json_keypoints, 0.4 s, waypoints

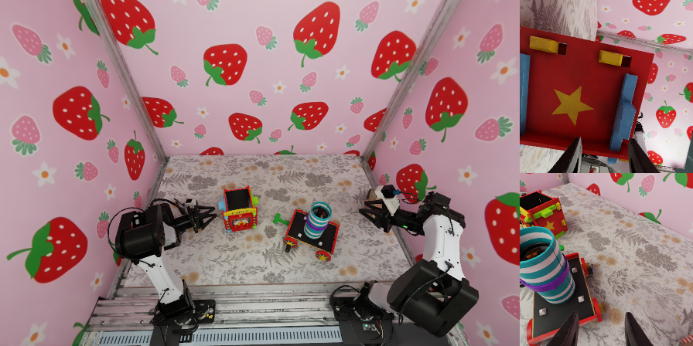R 262 -323 235, 64 64 -43, 71 -70 1, 41. L 330 241 104, 41 -91 -2, 18 6 98, 40. Camera -132 66 863, 67 -2 -74, -2 -100 1
{"right": {"points": [185.6, -399.9, 286.8, 240.7, -301.9, 235.0, 283.8, -344.7, 235.5]}, "left": {"points": [280.6, 350.8, 106.5, 335.0, 243.0, 133.2, 324.4, 239.7, 74.4]}}

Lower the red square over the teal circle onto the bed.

{"right": {"points": [185.6, -399.7, 287.1, 240.7, -301.8, 235.0, 283.8, -344.8, 235.6]}, "left": {"points": [283.5, 351.7, 118.9, 332.5, 242.0, 148.4, 331.4, 241.8, 88.3]}}
